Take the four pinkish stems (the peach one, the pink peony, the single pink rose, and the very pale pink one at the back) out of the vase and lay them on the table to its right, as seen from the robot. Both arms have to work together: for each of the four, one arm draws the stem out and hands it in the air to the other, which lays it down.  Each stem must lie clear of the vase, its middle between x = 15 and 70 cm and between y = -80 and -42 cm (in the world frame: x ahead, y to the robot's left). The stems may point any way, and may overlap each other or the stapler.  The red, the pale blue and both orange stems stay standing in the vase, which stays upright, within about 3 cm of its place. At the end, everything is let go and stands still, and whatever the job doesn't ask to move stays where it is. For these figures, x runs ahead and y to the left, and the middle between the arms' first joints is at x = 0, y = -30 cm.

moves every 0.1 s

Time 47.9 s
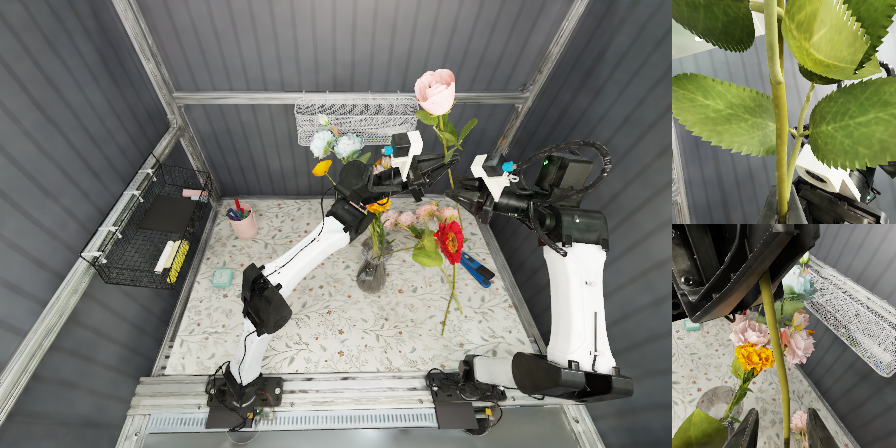C550 R561607362421522557550470581031 L557582356588453501513522403001

R499493505503501500495
R498493503503501500500
R497494503
R497494503
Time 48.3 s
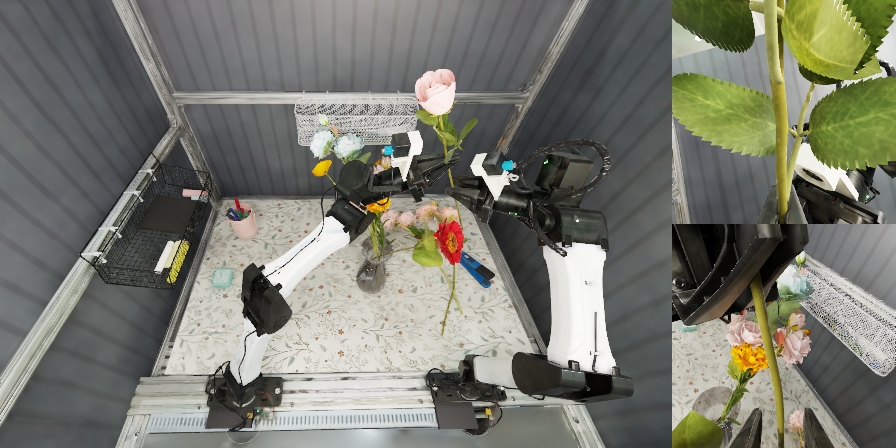C550 R561606363421521558551470580027 L557582356588453501513522403001

R498494502
R499496501
R500497501501500500495
R500498500501500500495
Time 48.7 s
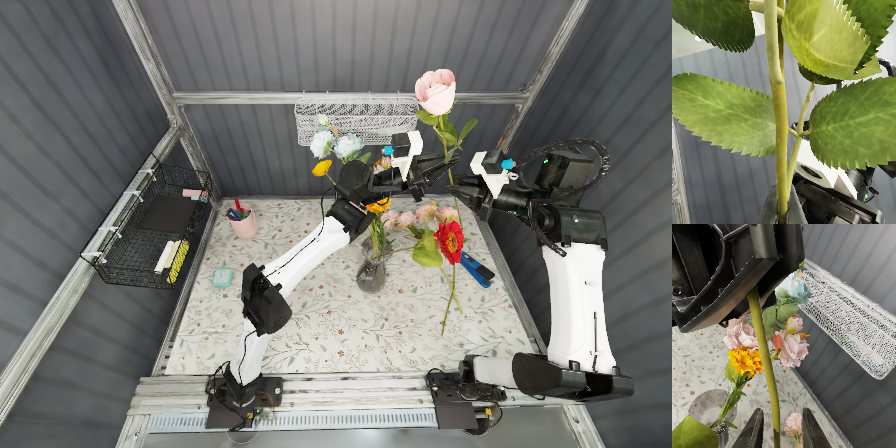C550 R561605364422520559551468580023 L557582356588453501513522403001

R499498500501499500490
R499499500500499500490
R499499499500499500491
R500500499500499500493
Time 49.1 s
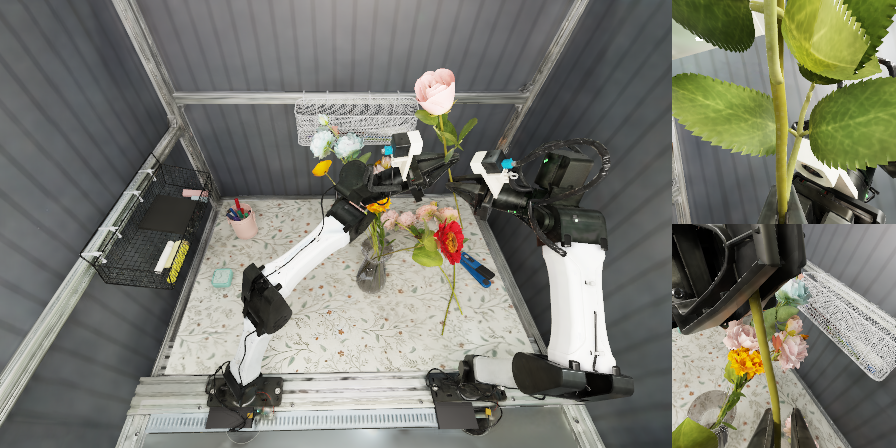C550 R560605364421520558551468580009 L557582356588453502514522403001

R500500499500500500495
R501501500500500500495
R502501501 L501501499
R502501501
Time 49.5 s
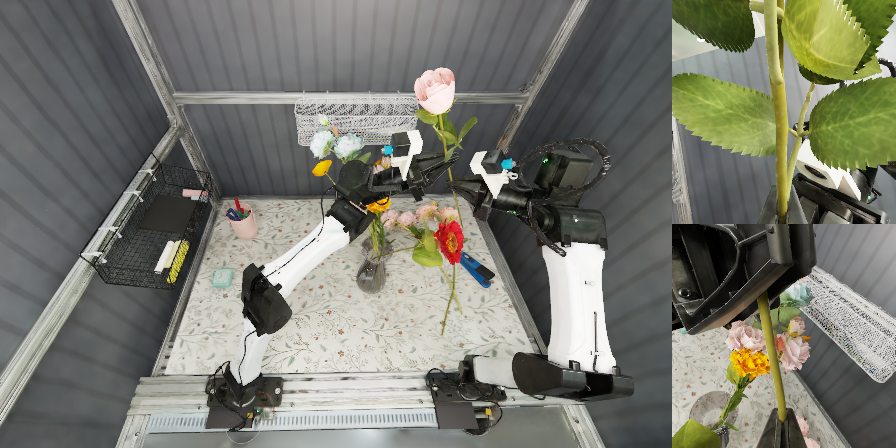C550 R560605363421520558550468580003 L557582356588453502514522403001

L501502499
L501502499
R500501500500500500505
hold
L501501499501501500523
L501501500500501500523
L500501500500500500515
hold
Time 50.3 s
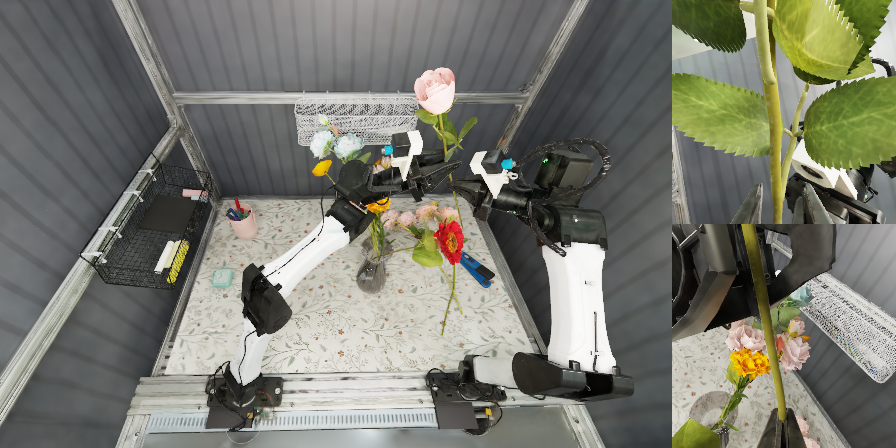C550 R560605363421520558550468580002 L557582356588453501513522403024

hold
hold
L492506501
L484511502
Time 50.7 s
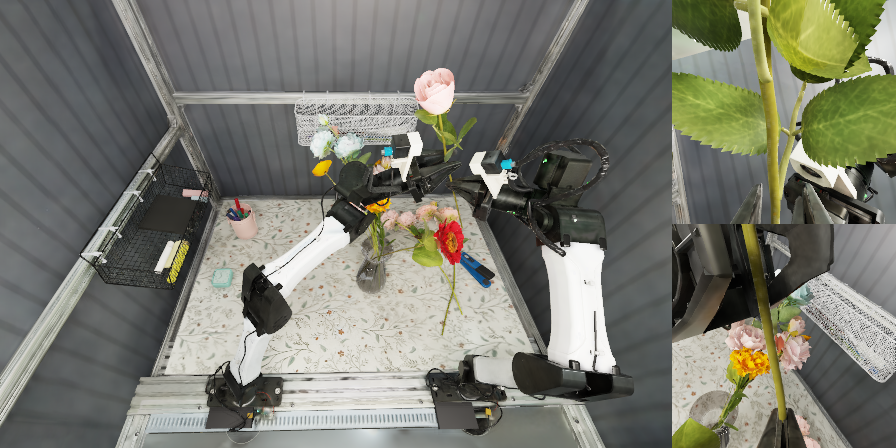C550 R560605363421520558550468580002 L558584357589454501513522403024

R510505504496504500500 L470527504497493501500
R519511508491507501500 L454529501496486499500
R540525517481514502500 L451530498495474498500
R555537524472519503500 L455526499496464497500
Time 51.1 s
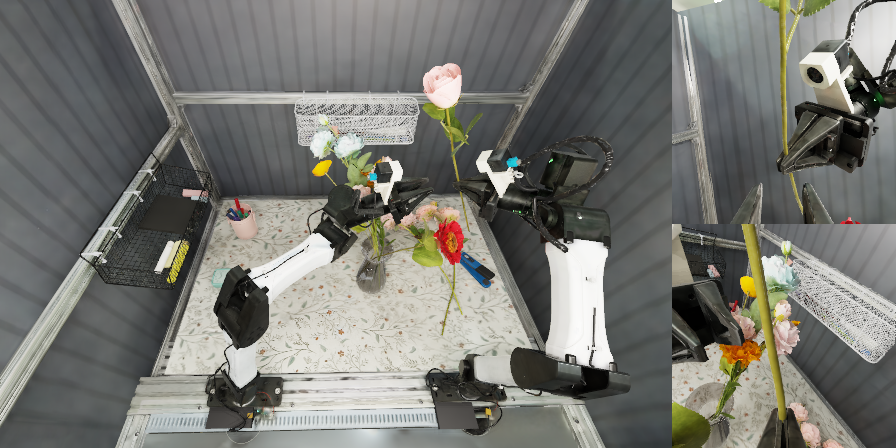C550 R565607366424523562556472578002 L551604361592464515520511403024

R565546527466522504500 L461535500495458498500
R566552525463523505500 L467550499492455500500
R553562515460520502500 L468562498490453501500
R541570506458516500500 L464565500489452502500
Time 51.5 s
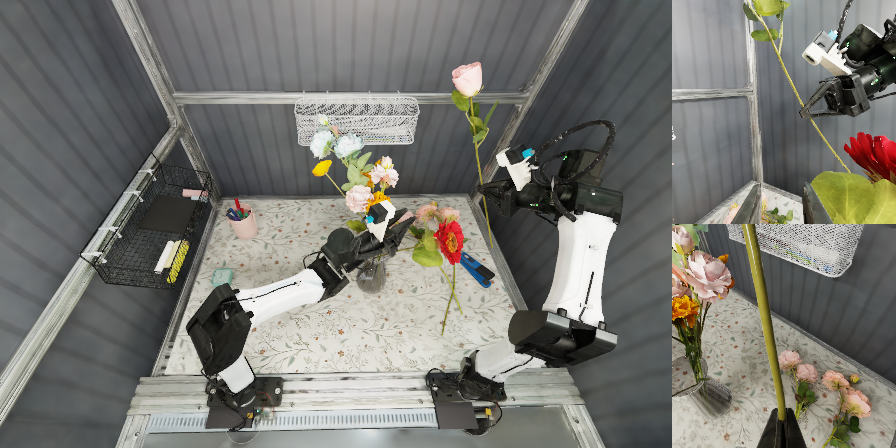C550 R588622377440541569575499566003 L544625358582473551554504416024

R515580491459508495500 L460556509489450502500
R496586479459501492500 L456545517489448501500
R483589471460496490500 L458525529491451499500
R477589470461493489500 L465523538490454500500
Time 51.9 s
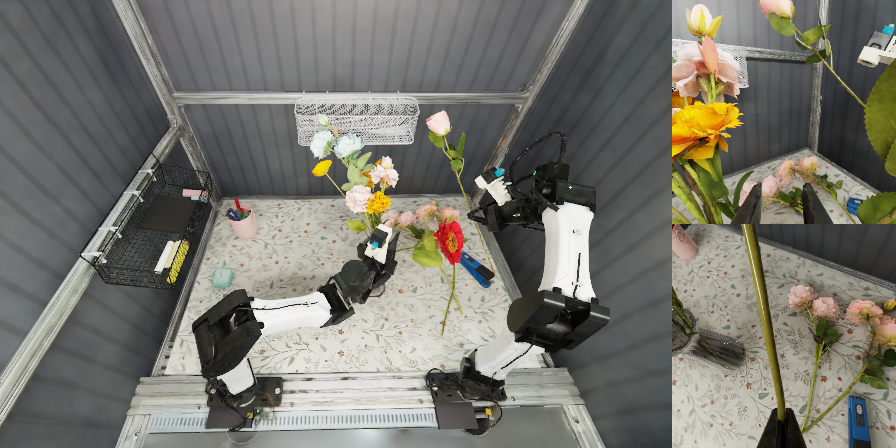C550 R590650373447571546579522557003 L536644361549486586587499451024

R480590472462493488500 L473518535491465502500
R482590473462493488500 L480508525493474502500
R484589473462494488500 L484502513496484501500
R484587473463494488500 L489501506497490501500
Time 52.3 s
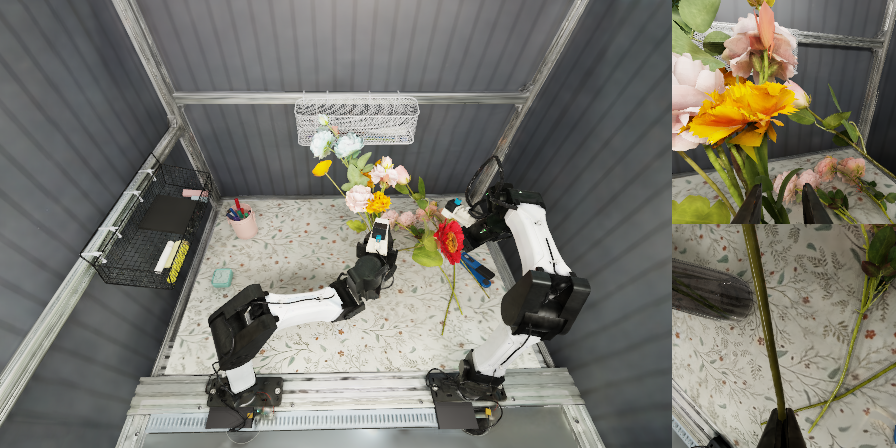C550 R582678366453588511577535554003 L531647368526492596596498473024

R485582475465495488500 L494503503498495501500
R486577478468495488500 L497503501498497501500
R491565484477497491500 L499501501
R496554488486499494500
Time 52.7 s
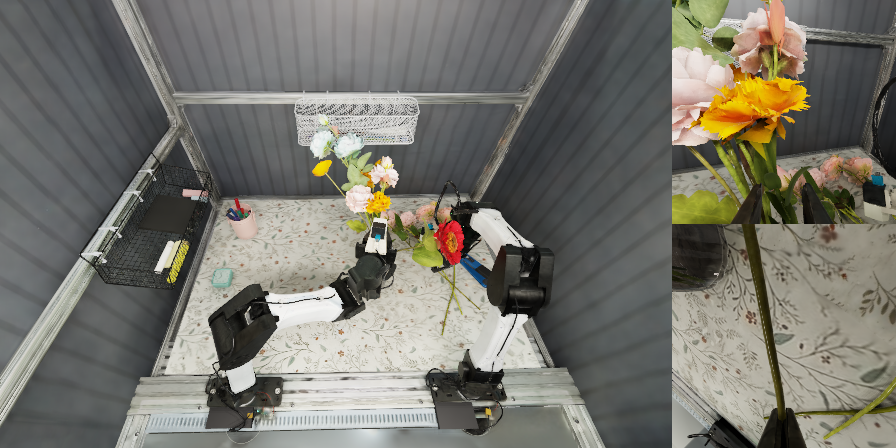C550 R578701361461591483577542548003 L530648369524493597597498476024

R500544491493500497500
R500540495496501499500
R499537497497500500500
R498536497497500500500
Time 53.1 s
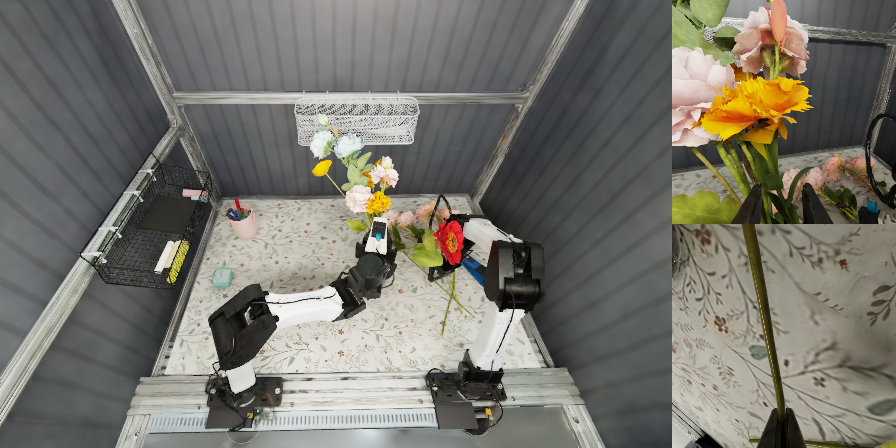C550 R578715360464591480579541546003 L530648369523494597597498477024

R498527497497500500500
R498519496497500500500
R498510496496500500500
R498505493495500500500
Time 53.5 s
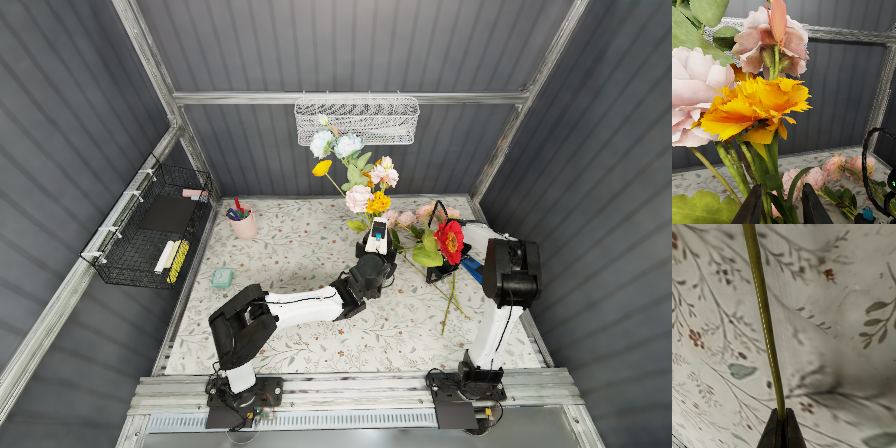C550 R578720361464592482579540546003 L530648369523494597597498477024

R498504491494500500500
R498503490494499500500
R498503490494499501500
R497502489494499501500
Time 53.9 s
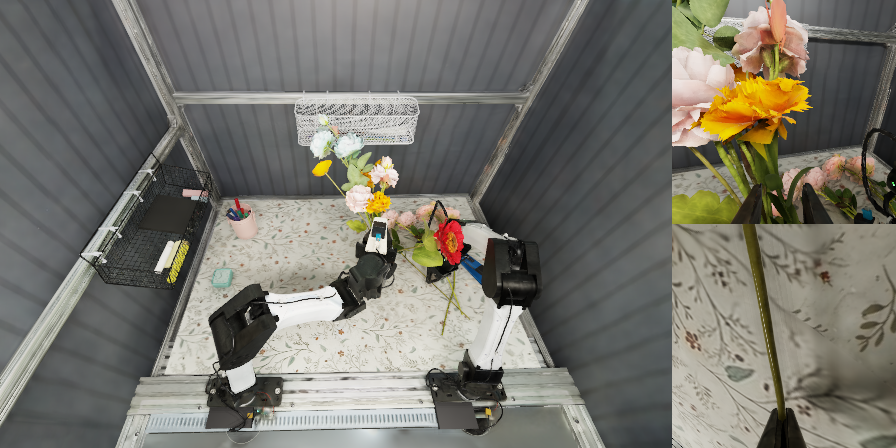C550 R578721361464592482579540546003 L530648369523494597597498477024

R497501490494499501500
R498500491495499501500
R498499493496500501500
R498498497
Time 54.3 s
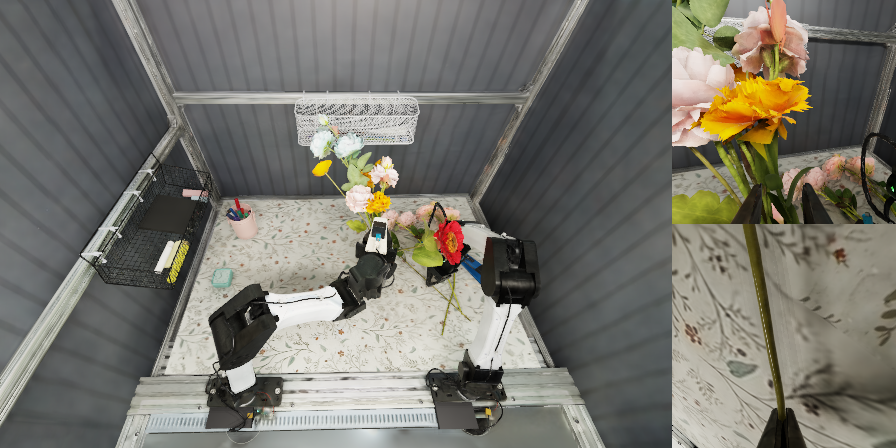C550 R578722359464591478579542544003 L530648369523494597597498477024

R498498499
R498499501
R499499502
R499499503
R499499503
R499499503
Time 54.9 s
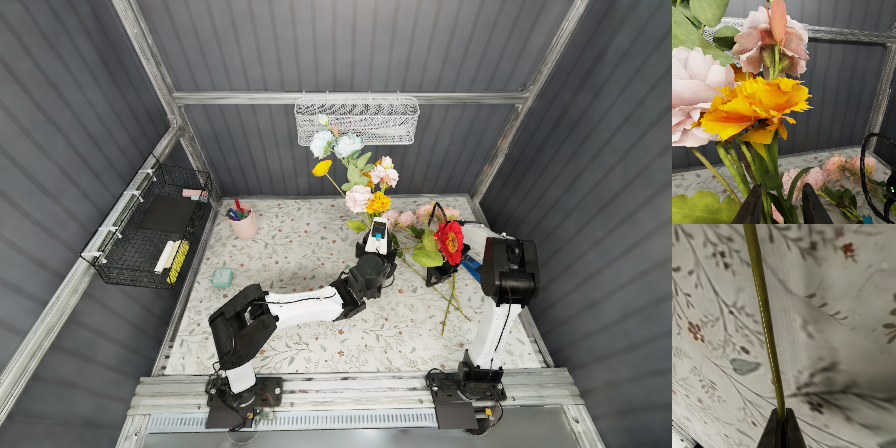C550 R578721358464590477579543544003 L530648369523494597597498477024

R499499502
hold
hold
hold
L502502504497504502500
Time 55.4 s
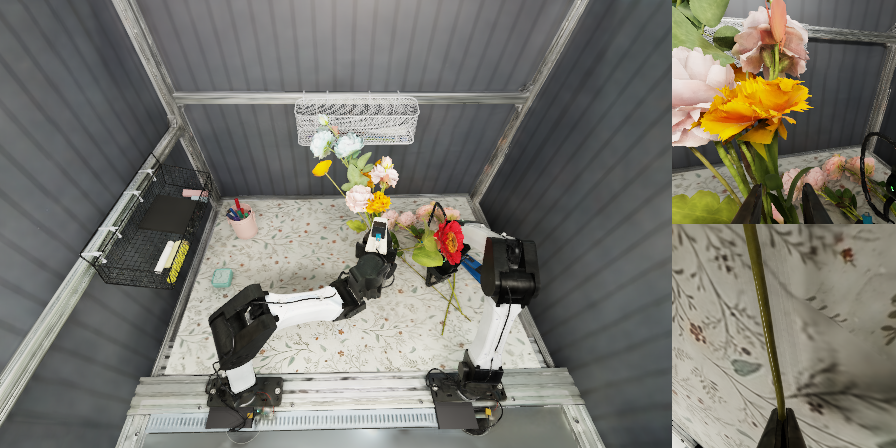C550 R578721359463590477579543544003 L530648369523494597597498477024

L505505509494509504500
L508509514490516507500
L510510518487521509500
L511508513487522509500
